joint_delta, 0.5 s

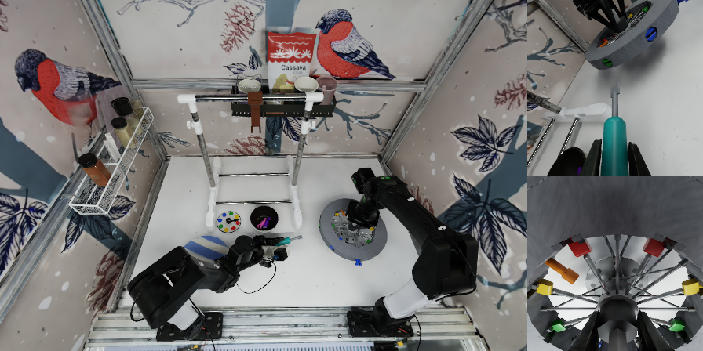R joints 9 95 79 -73 1 36, 298 -262 131, 2 0 -100, -47 -89 -1, 32. L joints -45 89 18 55 15 43, 238 9 108, 48 -83 -29, -77 -24 -59, 21. Camera -93 87 894, 63 -2 -77, -1 -100 1

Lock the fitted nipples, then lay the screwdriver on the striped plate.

R501496495503493800468 L543495597291643306479
